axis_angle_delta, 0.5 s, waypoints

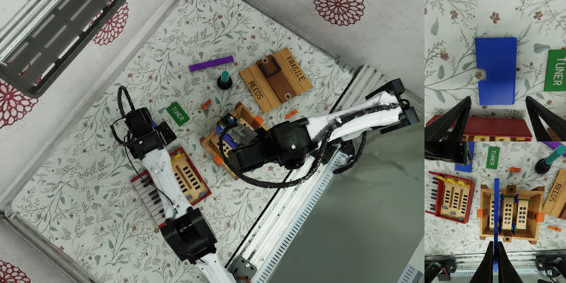R 224 -48 201, 32 3 -95, -12 -99 -7, 6. L 483 74 44, 26 -10 -96, -29 -96 2, 89. Camera 219 106 985, 11 -15 -98, -81 -59 0

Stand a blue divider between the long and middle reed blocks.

right position: 0.1 -1.1 -2.0; rotation: -0.92 -0.03 -0.39 4.9; gripper: 0.0
left position: -0.1 0.3 -0.4; rotation: 0.93 0.35 0.16 1.2; gripper: 8.9
